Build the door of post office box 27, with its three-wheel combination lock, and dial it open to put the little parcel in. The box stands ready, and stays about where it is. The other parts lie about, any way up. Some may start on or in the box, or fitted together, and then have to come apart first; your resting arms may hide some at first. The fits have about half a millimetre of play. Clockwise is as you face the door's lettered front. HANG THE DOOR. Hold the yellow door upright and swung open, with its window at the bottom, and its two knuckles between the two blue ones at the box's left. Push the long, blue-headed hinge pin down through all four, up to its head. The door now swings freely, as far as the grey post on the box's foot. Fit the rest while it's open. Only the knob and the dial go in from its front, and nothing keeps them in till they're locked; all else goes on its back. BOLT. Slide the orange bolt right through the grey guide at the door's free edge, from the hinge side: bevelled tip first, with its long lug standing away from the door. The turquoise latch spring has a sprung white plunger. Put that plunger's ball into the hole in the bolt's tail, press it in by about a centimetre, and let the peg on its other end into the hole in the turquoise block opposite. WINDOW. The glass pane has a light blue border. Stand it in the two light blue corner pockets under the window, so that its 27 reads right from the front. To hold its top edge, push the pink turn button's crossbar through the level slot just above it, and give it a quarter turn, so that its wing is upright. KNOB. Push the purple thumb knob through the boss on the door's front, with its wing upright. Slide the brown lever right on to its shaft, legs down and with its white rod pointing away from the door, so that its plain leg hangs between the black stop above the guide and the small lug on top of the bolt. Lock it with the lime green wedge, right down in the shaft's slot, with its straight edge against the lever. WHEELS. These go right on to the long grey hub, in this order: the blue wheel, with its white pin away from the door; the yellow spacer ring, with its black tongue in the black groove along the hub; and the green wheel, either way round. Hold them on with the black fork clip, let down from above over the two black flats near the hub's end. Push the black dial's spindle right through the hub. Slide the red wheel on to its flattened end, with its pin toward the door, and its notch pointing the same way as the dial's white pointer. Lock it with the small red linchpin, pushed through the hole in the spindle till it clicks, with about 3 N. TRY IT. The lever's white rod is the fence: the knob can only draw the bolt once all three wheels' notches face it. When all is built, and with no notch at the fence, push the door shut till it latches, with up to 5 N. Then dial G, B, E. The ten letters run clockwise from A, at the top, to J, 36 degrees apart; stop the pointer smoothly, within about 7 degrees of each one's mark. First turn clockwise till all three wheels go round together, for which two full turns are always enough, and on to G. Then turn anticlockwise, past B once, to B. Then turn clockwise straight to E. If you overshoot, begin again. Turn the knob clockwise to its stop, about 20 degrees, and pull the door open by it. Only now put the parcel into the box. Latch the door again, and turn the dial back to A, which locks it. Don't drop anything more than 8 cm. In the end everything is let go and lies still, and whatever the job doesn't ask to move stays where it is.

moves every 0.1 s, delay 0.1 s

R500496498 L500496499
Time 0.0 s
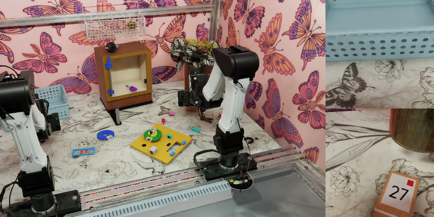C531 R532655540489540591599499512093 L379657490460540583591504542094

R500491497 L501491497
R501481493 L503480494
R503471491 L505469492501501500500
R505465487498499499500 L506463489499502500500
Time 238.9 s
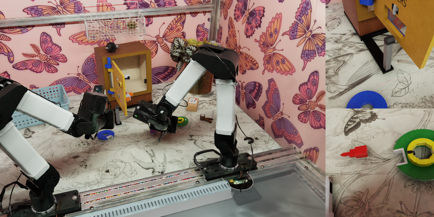C531 R505667503512561579597509479035 L447645482505539592600500495042

R529500516479513508500 L535515507
R518501508483508506500 L529506508502497498500
R515500506485507506500 L528502510504496496500
R514500506485506506500 L530502511505495495500
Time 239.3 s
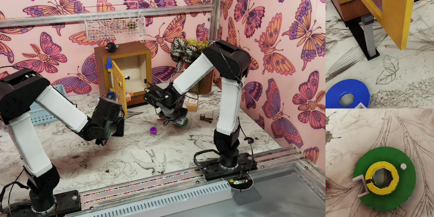C531 R515666509520572566591511461035 L456653482504543590600504493042

R514499509485507506500 L533507510505496495500
R520496513485509507500 L536513508504496496500
R521496514483509508500 L535512508504495496500
R516497509486506507500 L528507508504495496500
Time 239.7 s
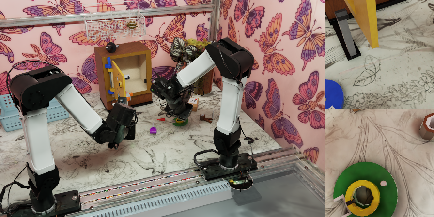C531 R522665514524580555585510448035 L466658484503541591600504495042

R517497510485507508500 L528508508504495496500
R520498511483508508500 L528510507503495496500
R525496516481511509500 L532514507503495497500
R526498516481512509500 L530515505502496497500
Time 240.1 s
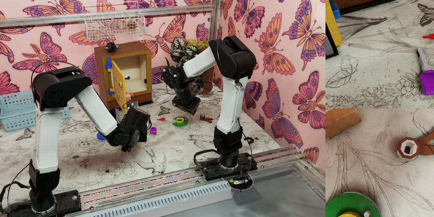C531 R533662521525588541574510434035 L477663486501539592600502498042

R516503505483506507500 L520511504502496498500
R510504500484504507500 L516510503501496499500
R508504499486503507500 L515510503501497499500
R507502502487503507500 L516512502
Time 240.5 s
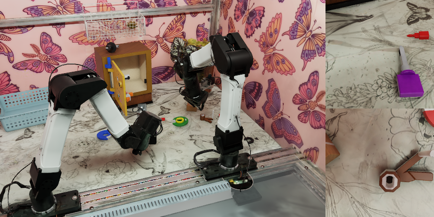C531 R539661525524593529567506426035 L483665488500538592600499500042

R505502501490502506500 L511512500
R501503499492500505500 L509511500
R499503498493500504500 L508509500
R500503499494500504500 L509509500500498502500
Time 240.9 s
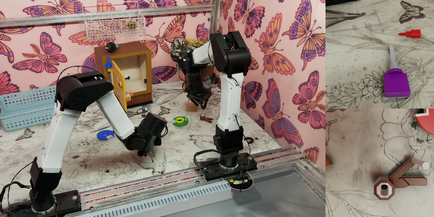C531 R542661526522595522564503423035 L487667488500538593600498500042

R500502501494500504500 L508511499499498502500
R499502501495500504500 L506510499499498502500
R498502500495499504500 L506511499499498502500
R497503499496499504500 L506511499499498503500
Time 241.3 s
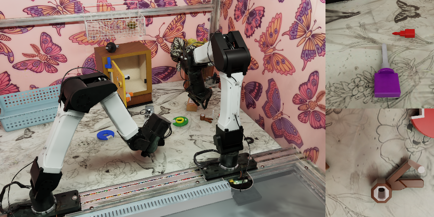C531 R543661526522596520562502422035 L489668489500538593600498501042

R496503499496499503500 L505510499499499503500
R496502500497498503500 L502509498499499503500
R496502500497498503500 L500507498
R497502500497499503500 L500507498
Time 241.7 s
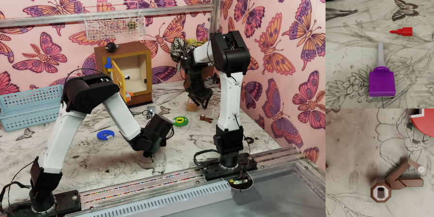C531 R543661526521596518562501422035 L491669489499538593600498501042

R498501500 L500507498
L500507499
L500506498
L500504499
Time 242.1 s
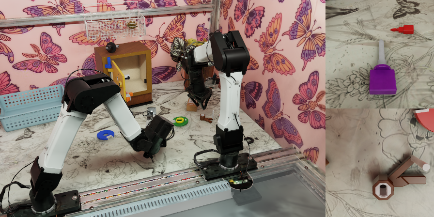C531 R542662526519597516563501422035 L491670489498538592600499502042

hold
hold
hold
hold
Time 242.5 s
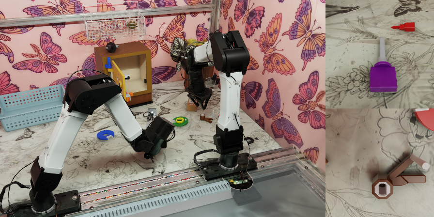C531 R542662526519597516563501422035 L491671488498538592600500502042

hold
R501504501 L499502505499500500500
R502507501 L499503509498499499500
R503515502501499499500 L499506517495499499500
R504522503 L499509522493500499500
R503520501 L497509519493500499500
R504520502500498499500 L497511517493501500500
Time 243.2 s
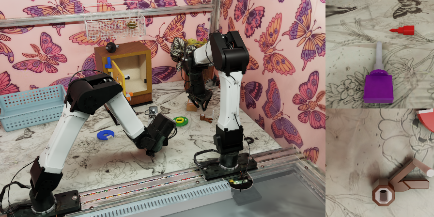C531 R543665527519597516563500422035 L491671493497540591600500504042

R503518504 L499512513493502500500
R504519503 L500512513494502499500
R503518501 L498510513494502499500
R502515500 L498509512495502500500
